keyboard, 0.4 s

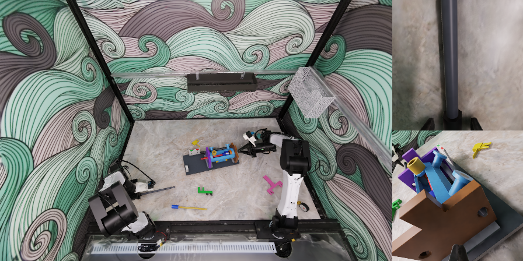R 249 834 523, -94 35 4, 21 47 86, 0. L -338 889 284, 13 99 3, 23 0 -97, 36. Camera 905, -2 77 64, 100 2 0

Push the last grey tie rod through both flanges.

L> x5
